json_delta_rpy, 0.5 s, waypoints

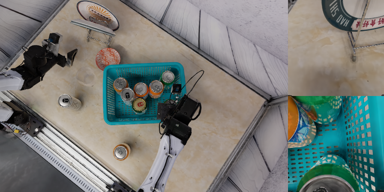R 435 -218 117, 38 24 -89, 54 -84 0, 80. L 382 336 85, 87 13 -48, 11 -99 -6, 88. Camera 277 -188 960, 15 11 -98, 59 -81 0

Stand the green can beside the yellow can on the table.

{"right": {"position": {"x": -2.5, "y": 3.3, "z": -17.2}, "rotation": {"roll": -0.9, "pitch": 1.3, "yaw": -0.6}}, "left": {"position": {"x": 0.1, "y": 0.0, "z": 0.1}}}
